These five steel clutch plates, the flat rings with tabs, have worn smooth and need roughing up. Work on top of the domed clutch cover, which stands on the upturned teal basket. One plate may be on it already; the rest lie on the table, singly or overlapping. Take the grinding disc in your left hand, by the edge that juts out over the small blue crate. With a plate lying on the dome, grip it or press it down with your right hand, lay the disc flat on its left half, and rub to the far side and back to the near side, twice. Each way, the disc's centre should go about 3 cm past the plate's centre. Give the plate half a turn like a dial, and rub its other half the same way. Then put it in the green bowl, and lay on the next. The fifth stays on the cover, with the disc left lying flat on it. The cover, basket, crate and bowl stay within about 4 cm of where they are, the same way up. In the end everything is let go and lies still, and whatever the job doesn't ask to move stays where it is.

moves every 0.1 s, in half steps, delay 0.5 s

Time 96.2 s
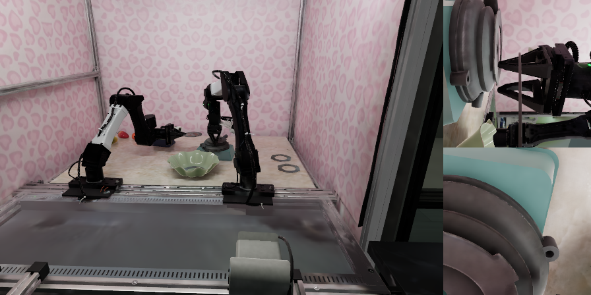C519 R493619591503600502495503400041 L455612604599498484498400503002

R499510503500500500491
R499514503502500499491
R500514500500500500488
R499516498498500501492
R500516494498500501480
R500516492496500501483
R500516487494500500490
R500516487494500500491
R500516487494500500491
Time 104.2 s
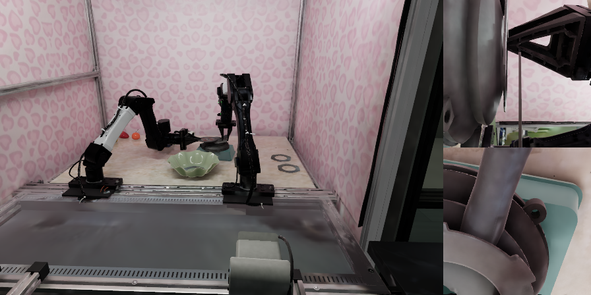C519 R504619601495600501600505498019 L475616594599498486498400504002

R499514496 L508532504
R499514496 L506530505
R499514496 L505530503497500505499
R499514496 L505530503495500506499
R499514496 L505530503495500506499
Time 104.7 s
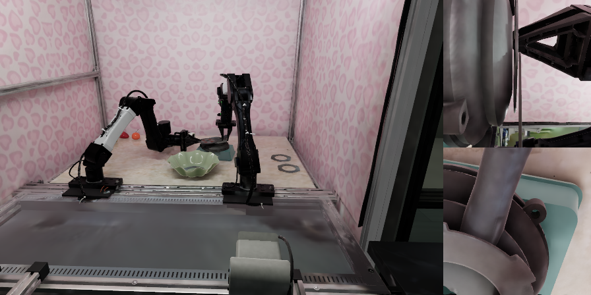C519 R504619601495600501600505498019 L475618594599498486499400502002

R499514496 L505528503494500506499
R499514496 L504528501493500504499
R498512494 L502526499491500505499
R498514494 L501526497491500505499
R498514494 L501524496489500505499
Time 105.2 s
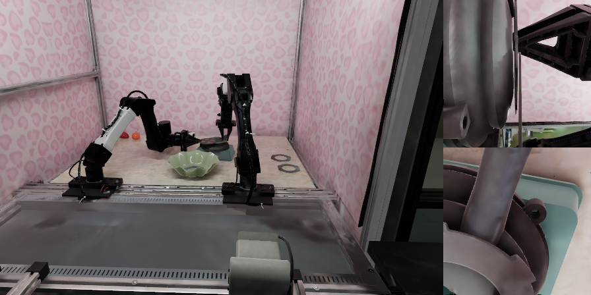C519 R504619601495600501600505498019 L475618595599498486498400500002

R498514494 L501524496489500505499
R498514494 L499524496489500505499
R496512495 L499510517494488502499
R496512495 L499498536499476496499
R498512494 L500502559497460497499
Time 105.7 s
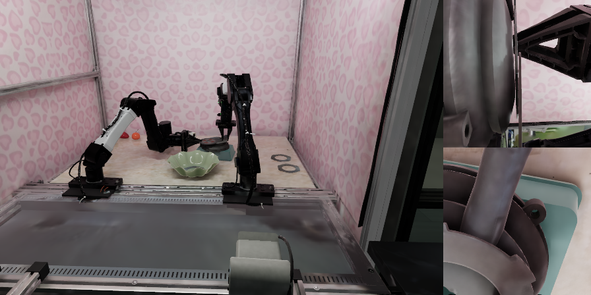C519 R504619601496600502600504498019 L476618595599498486498400498002

R498512494 L500504580495448497499
R498514494 L498504589493442498499
R498512494 L497504591491438499499
R498512492 L497506576491446499499
R498512492 L495506564491454499499
R498514492 L492504549491468499499
R498512492494498500490 L490504537489476499499
R498512492494498500490 L489506505492500500499
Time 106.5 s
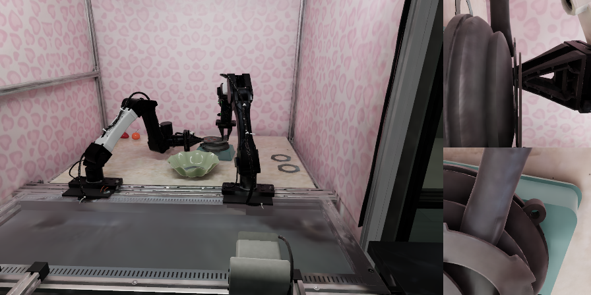C519 R504619602496600502600504497019 L478618602600496504496400498002

R498512492 L489508478492520502499
R498512492 L489510453495536504499
R498512492494498500490 L489510430497550505499
R498512492 L488510414499560504499
R498512492 L487510399499566504499
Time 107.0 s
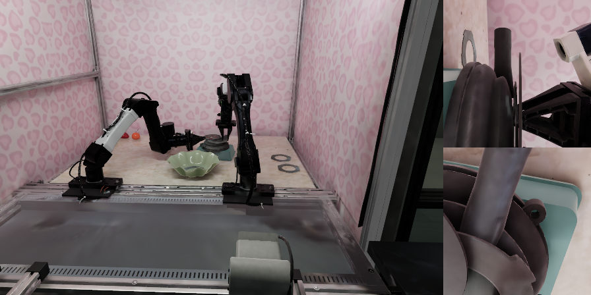C519 R504619602496600502600504497019 L479618608597496522495400501002

R498512492 L486508402501562504499
R498512492 L487506404503558503499
R498514492 L486504423505546503499
R498514492 L487502439504536501499
R498512494 L488500456506526500499
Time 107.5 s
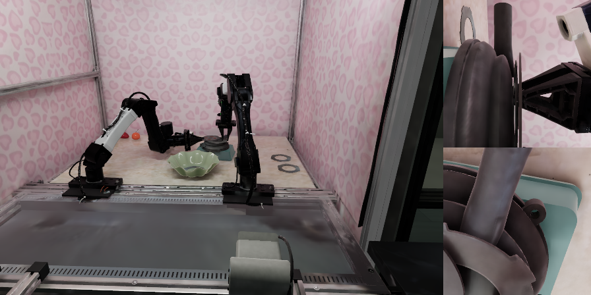C519 R504619602496600502600504498019 L478618604600496507496400501002

R498512494 L491498463510520499499
R498512492 L492500496506502498499
R498512492 L491502524502486499499
R498512494 L492502549499470498499
R498512494 L492502569497458499499
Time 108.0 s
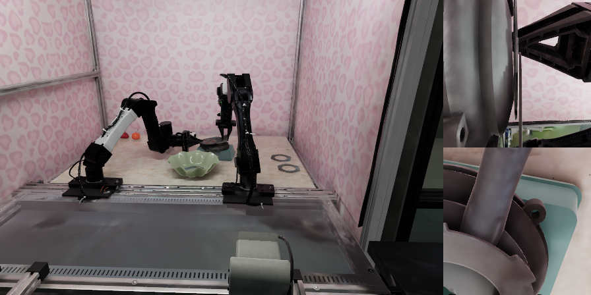C519 R504619601496600502600504498019 L477618594599497485497400500002

R498512492 L497502583496448499499
R498514492 L494502596493438498499
R498512492494500502490 L495502592493438498499
R498514492494500502490 L494504588491440499499
R498512492494500502490 L494504567494452500499
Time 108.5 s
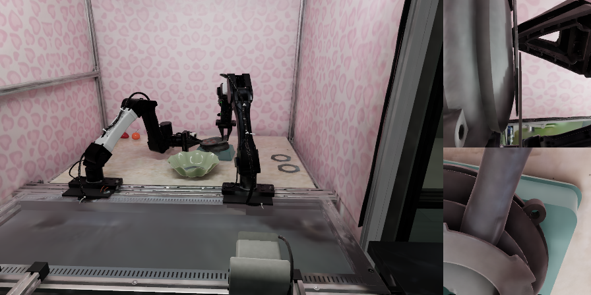C519 R504619602496600502600504498019 L477618594599497485497400498002

R498514492494500500490 L491504551494464500499
R498514492494500500490 L491504538492474500499
R498512492494500500490 L491504530489480499499
R498512492494500502490 L490506501490500501499
R498512492494500500490 L490508476492520502499
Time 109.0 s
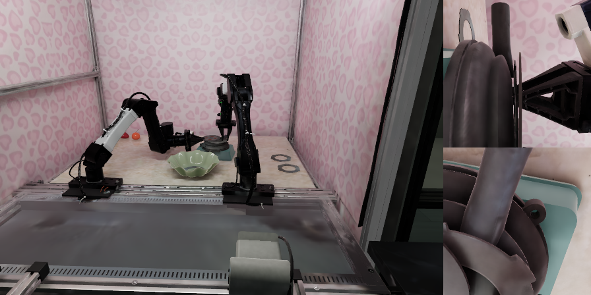C519 R504619602496600502600504498019 L479618606599496513496400498002

R498512492494500500490 L489510451495536504499
R498514492494500500490 L488510428495552506499
R498512492494500502490 L489510411497560505499
R498512492494500500490 L490510401500564506499
R498514492494500500490 L488508416499552504499
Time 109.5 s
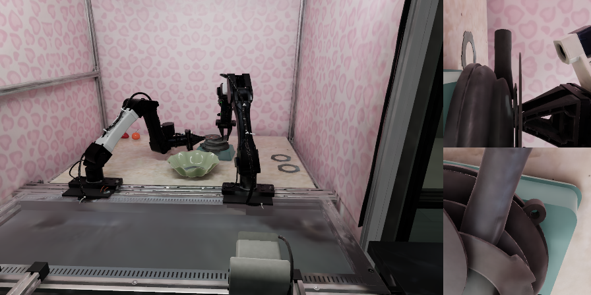C519 R504619602496600502600504497019 L479618609597495522495400501002

R498512492494500500490 L489508418501550504499
R498514492494500502490 L488506420501548504499
R498512492494500502490 L487504433501540504499
R498514492494500502490 L487504445501532502499
R498512492494502502490 L488502456503524501499
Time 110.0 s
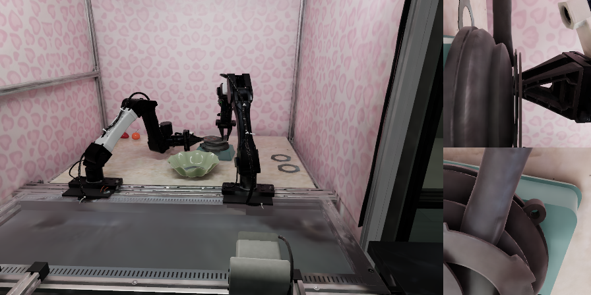C519 R504619602496600502600504498019 L477618602600496503496400501002

R498512492494502502490 L489500464506520500499
R498514492494502502490 L490498461510520499499
R498514492494502502490 L492480473503514501499
R498514492494502502490 L497462490496502501499
R498512492494502502490 L498462492
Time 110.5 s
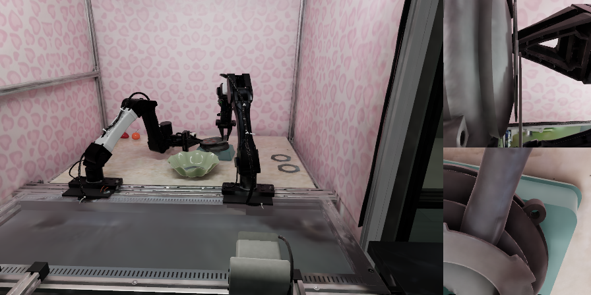C519 R504619602496600502600504498019 L477618595599497486497400499002

R498514492494502502490 L497464490
R500514492494502500490 L497466490
R498512492494502502490 L497466490
R500512492494502502490 L497466490
R498514492494502502490 L497466490
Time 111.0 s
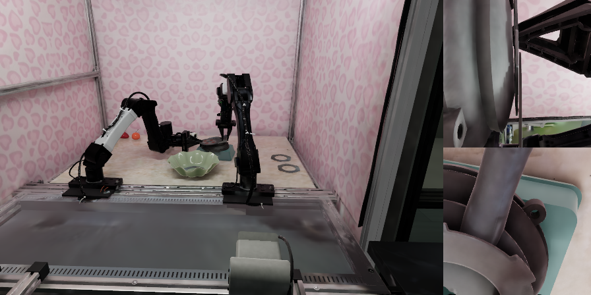C519 R504619602496600502600504498019 L477618593599498483498400500002

R498512492494502500490 L496468493
R500514492494502500490 L499470496507504496499
R500512492494502500490 L499472498508504493499
R500514492494502500490 L500474500510502493499
R500512492494502500490 L501476502510500493499
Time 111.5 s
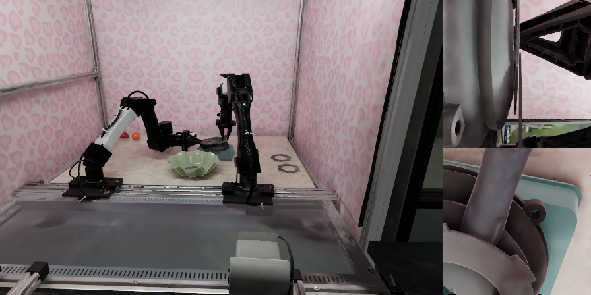C519 R504619602496600502600504498019 L477618593599499484499400503002

R500514492494502500490 L501478502511500495499
R500512492494502500490 L501482502509500495499
R500512492494502500490 L501488502507500496499
R500512492494500500490 L501496504
R500514492494500500490 L501502504
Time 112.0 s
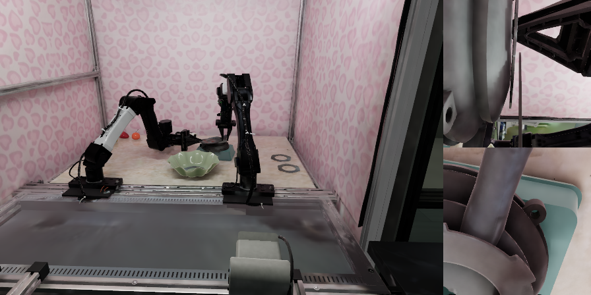C519 R504619602496600502600504498019 L476617592598499483500400505002

R500512492494502500490 L501504504
R500512492494502500490 L501506504
R500512492494502500490 L501508502
R500514492494502500490 L501508502
R500512492494502500490 L501510502
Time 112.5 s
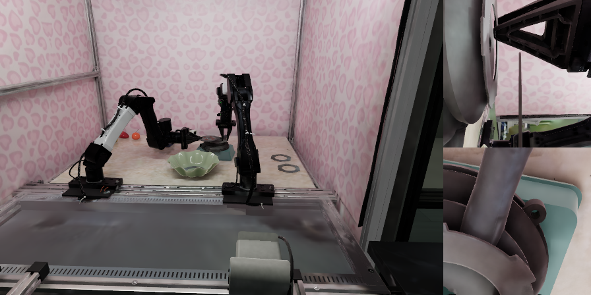C519 R504619602496600502600504498019 L476613592598497482497400501002

R500512492494502500490 L498510501
R500512492494502500490 L498510501
R500512492494502500490 L498510501
R500512492494502500490 L498510501
R500514492494502500490 L473500515495500504499
R500512492494502500490 L450492528494500506499
R500512492494500500490 L453492525494500506499
R500498492494500500490 L440488538495496504499
R500484492494502500490 L436482537498494501499
R498478492494502502490 L443480531498496501499
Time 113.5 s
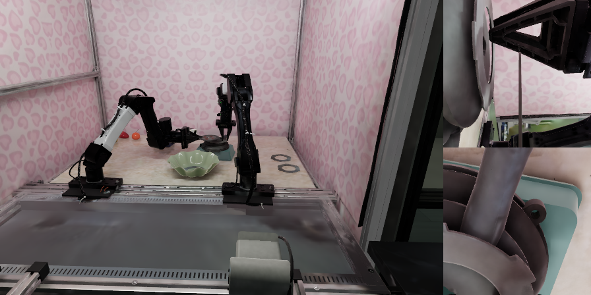C519 R504619602496600502600504498019 L477613592598497482496400500002

R494454487 L436480537498492501499
R489430478 L432482538498490501499
R489422478 L443482531500492500499
R479426460507502502490 L461482516
R473432439511504503490 L482480502
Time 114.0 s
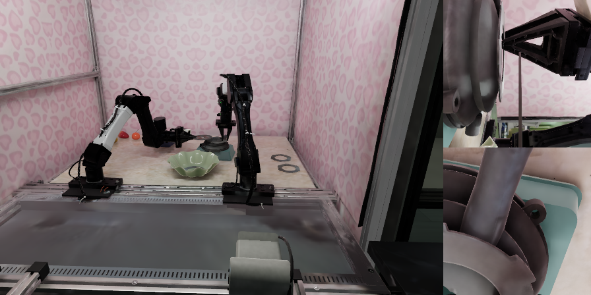C519 R504619602496600501600504498019 L467614599599498485499400502002

R468432424515504502490 L494482494
R463430428522504504490 L496482493
R464440438526506504490 L498482492
R464456440526508504490 L498482492
R464466440526510504490 L498482494
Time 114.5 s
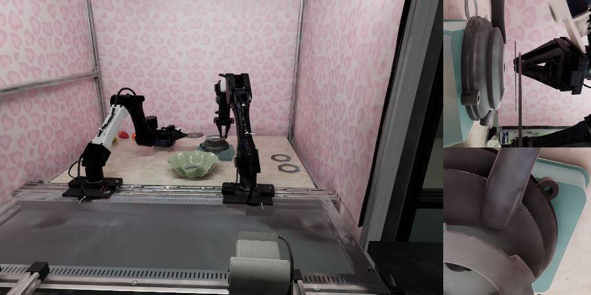C519 R501615597497600496600503500019 L456614607600499492499400502002

R464468444528510504490 L499484496
R464466446529510506490 L499490498
R463466449529512506490
R463468449529512506490 L500504500
R465472448527512506490
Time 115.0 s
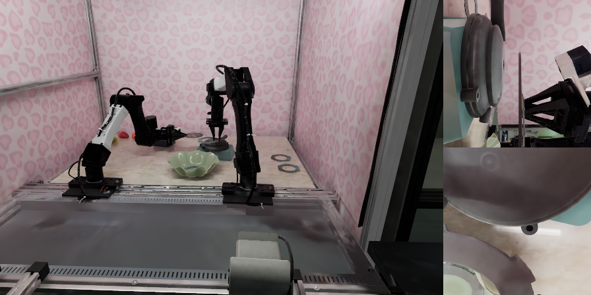C519 R493612578497600499600503504019 L456613606600499491499400503002

R469488455525514507490
R475500468523514507490
R479504481521514508490
R481500493522514510490
R483494505520512510490
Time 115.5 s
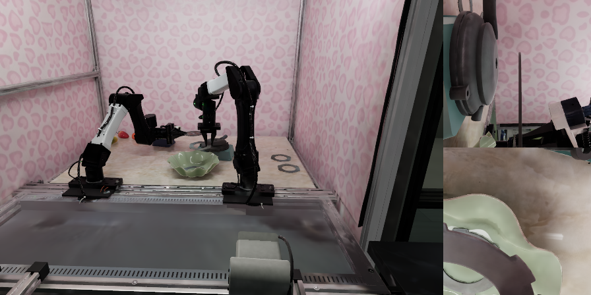C519 R485613561498600506600501506019 L456611606600498490498400502002

R487490512520512510490
R489488518518510511490
R491488518518510509490
R491486518516508510490
R491484518516508510490
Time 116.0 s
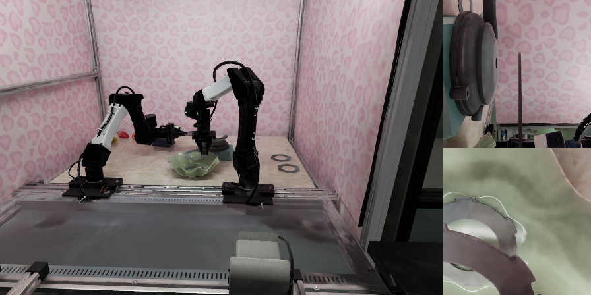C519 R481620550500600510600500505019 L456611606600498490498400502002

R490486516515508508490
R492486515515506508490
R493482517513506508490
R495476518513506508490
R494472521513506508490
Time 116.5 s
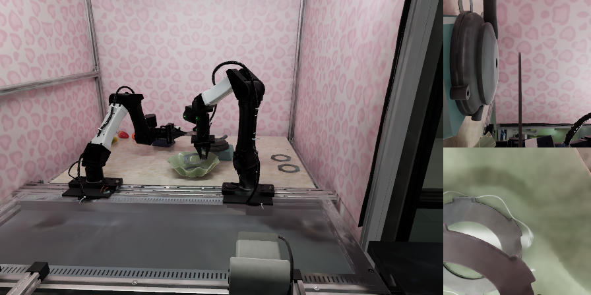C519 R480624549499599512600501503019 L456611606600498490499400502002

R495472518513506507490
R495472518513506507490
R495472518513506507490
R495474518511506507490
R496478514510504505490
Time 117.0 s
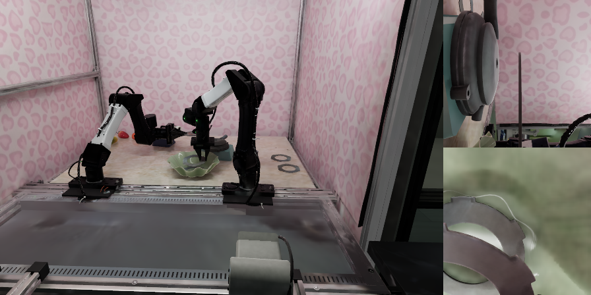C519 R479626549498599513600501503019 L456611606600498490499400503002

R495486512505504503490
R497492509
R496494508
R497496503
hold
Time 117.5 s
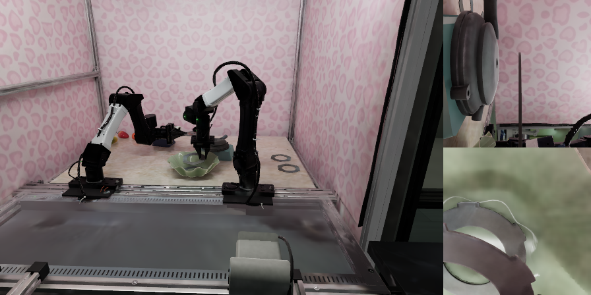C519 R479624550497599516600503502019 L456611606600498490499400503002

hold
hold
hold
R501504497
R502504499
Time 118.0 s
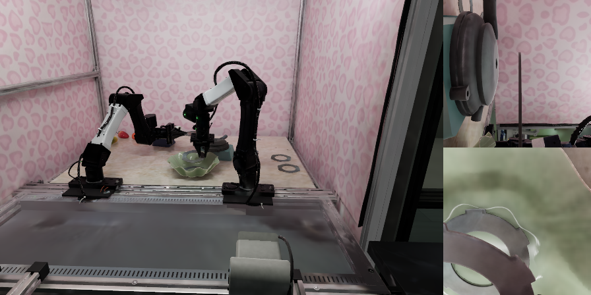C519 R478622551496598519600504501019 L456611606600498490499400502002

R501504497
R501504497
R501504497
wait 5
R500528500
R500556500
R502568499
R501566497
R497542503
R494526506506498506490
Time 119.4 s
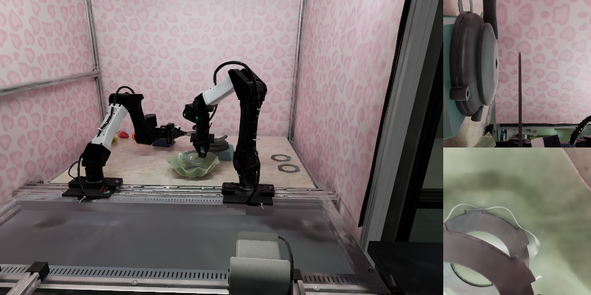C519 R478622551496598518600504501019 L456611606600498490499400502002

R495516504504498505490
R500514500
R501510497501500502514
R503512497500500500513
R503512495500500500510
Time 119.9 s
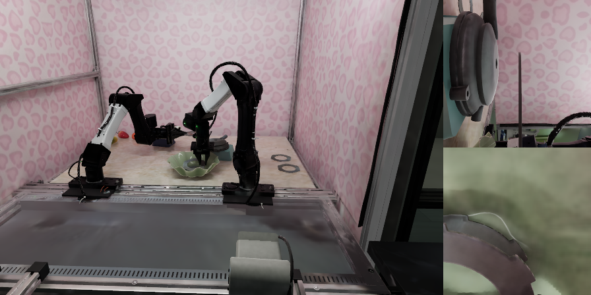C519 R479632551498599517600502501019 L456611606600498490499400502002

R505512494
R506510494
R505508494
R504468499498504501500
R503430503496508501500
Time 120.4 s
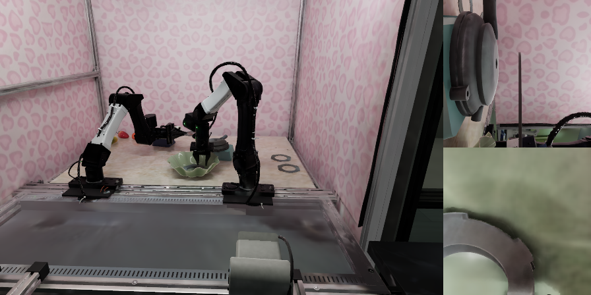C519 R478632552496598519600504501031 L456611606600498490499400502002

R512386513494514502500
R519354521495520504500
R544384528492520502500
R565428528487518498500
R580466527484516495500
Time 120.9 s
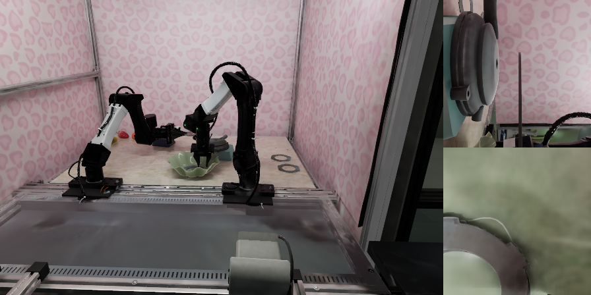C519 R479633551497598518600503500031 L456611606600498490499400502002

R555480514486506496500
R543486522489500499511
R544492532492500500511
R555492548492502502506
R542490539
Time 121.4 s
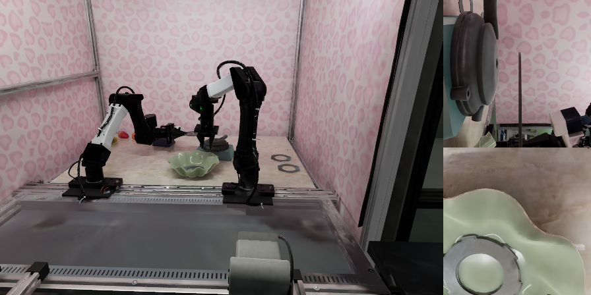C519 R485614560497598518599505485031 L456611606600498490499400502002

R537488539495498504500
R540488542495498504500
R552490553495502504500
R542490541
R539490538495500504500
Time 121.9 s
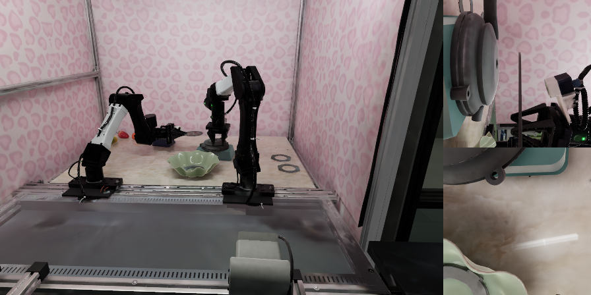C519 R498614568500599512597503476041 L456611606600498490499400502002

R540490542495500504500
R550490553495502504500
R542492539494502502500
R540492536494502502500
R544490539492502502500
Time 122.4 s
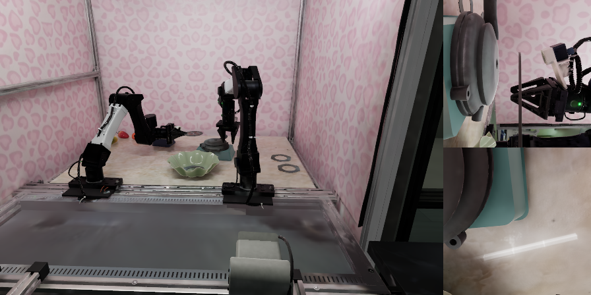C519 R508614578501599510595502470041 L456611606600498490499400502002

R553490550493504504500
R543492537495502504500
R542496533493502504500
R544496534492502502500
R552498551493504504500
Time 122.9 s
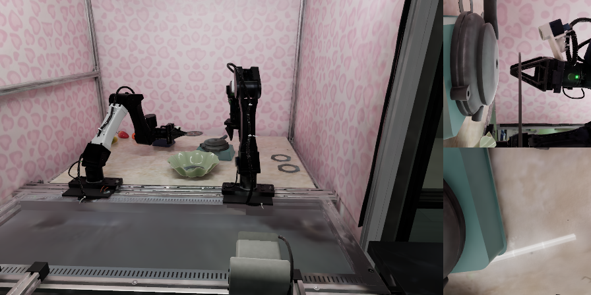C519 R518614587501600508594502466041 L456611606600498490499400502002

R542498535493504504500
R540512527490506503500
R535524525490504503500
R537534532491506505500
R529530525493504504500
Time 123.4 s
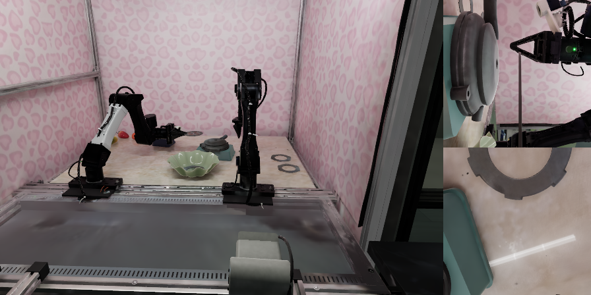C519 R528615598501600506592502460041 L456611606600498490499400502002

R527526519495504504500
R517520515497502503500
R514520519497502503500
R511520515
R511518513497502503500
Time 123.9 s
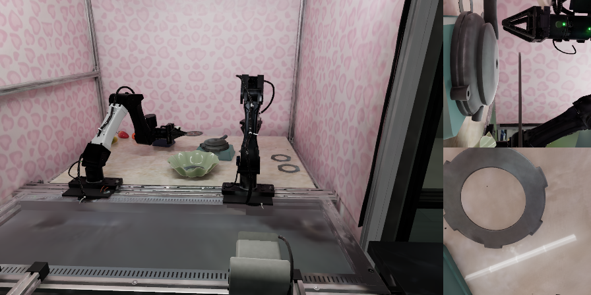C519 R538620607501600503589500454041 L456611606600498490499400502002

R509512510
R508508512
R505506511
R506508513501502502500
R508508512
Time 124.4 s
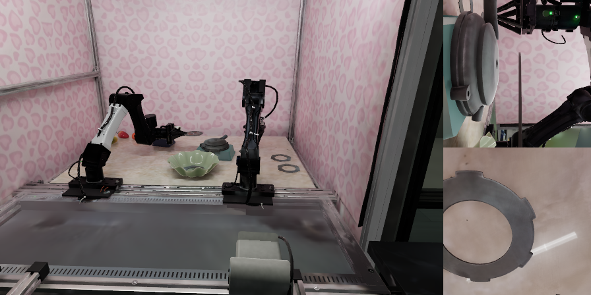C519 R542627610501600500587499451041 L456611606600498490499400502002

R505504511
R504500507
R502496506
R499494504
R499494504
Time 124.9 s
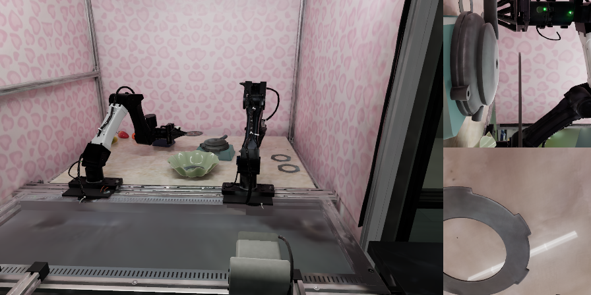C519 R544630611501600499587499450041 L456611606600498490499400502002

R499494504
R499496503
hold
R498502494
R498502494
hold
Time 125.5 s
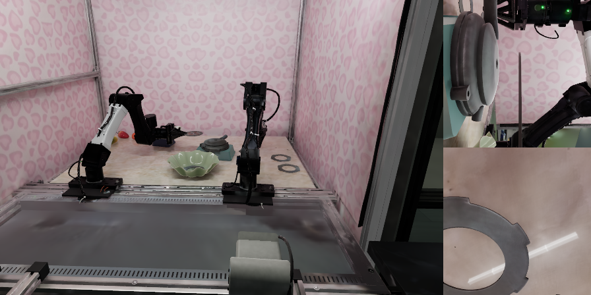C519 R545630612501600500586499449041 L456611606600498490499400502002

hold
hold
hold
R500506500
R500512500
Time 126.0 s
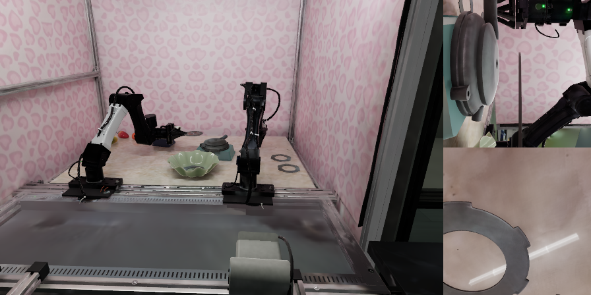C519 R545630613501600500586500449041 L456611606600498490499400502002

R500518500
R501524497
R501528496
R501532496
R501530497
R500530500
R501528502
R500530500
R500530500
R499532498
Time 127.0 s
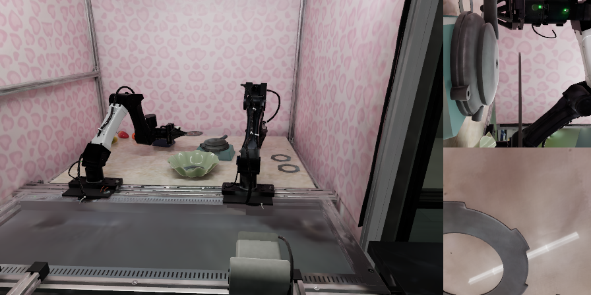C519 R545633612500600499586499449041 L456611606600498490499400502002

R500532500
R500532500
R500530500
R499530498
R501530497
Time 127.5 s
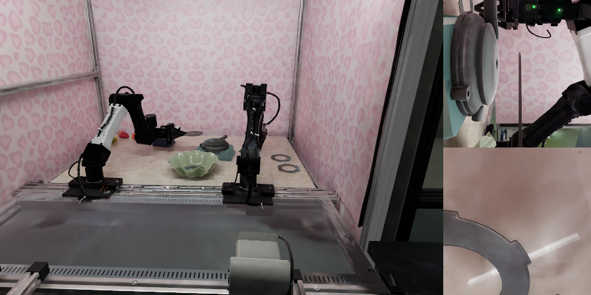C519 R545636612500600499586499449041 L456611606600498490499400502002

R501532497
R500500500
hold
hold
hold
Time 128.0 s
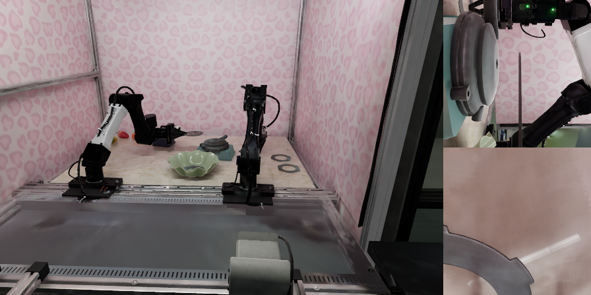C519 R545639612500600499586500449041 L456611606600498490499400502002

R501504502
R501508502
R501506502500500500469
R500506500500500500469
R500506500500500500482
R500506500500500500491
R500506500500500500491
R500508500500500500492
R498474494500494500490
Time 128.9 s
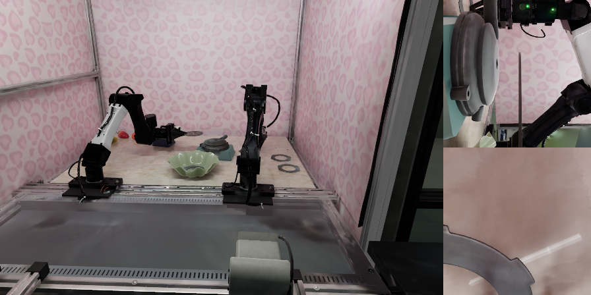C519 R545639612499600500586500449023 L456611606600498490499400502002

R498440488500488500490
R496402480500472500490
R495364477502460499490
R495342478506452498490
R495332478508446500490
R498368480508460500490
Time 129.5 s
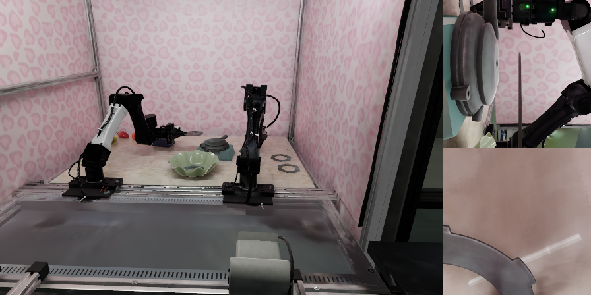C519 R545639612499600499587500450019 L456611606600498490499400502002

R497412478504474499490
R495446477502486499490
R497458484502494499490
R499458490
R499458490
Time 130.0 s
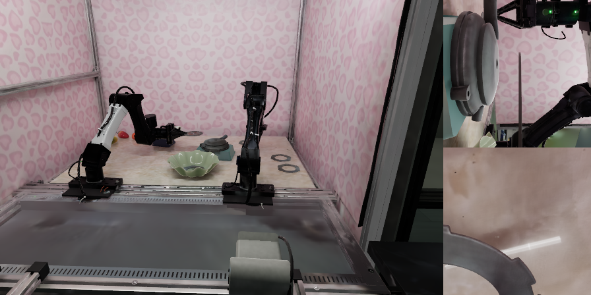C519 R545624610499600499596501472019 L456611606600498490499400502002

R500460494506498498490
R499464498506500498490
R500480500
R501496502
R501504504
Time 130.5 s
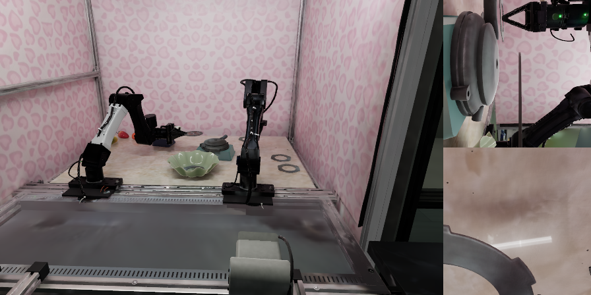C519 R544620608499600497598501479019 L456611606600498490499400502002

R501504504
R501504504
R501504504
R501506502
R501506502
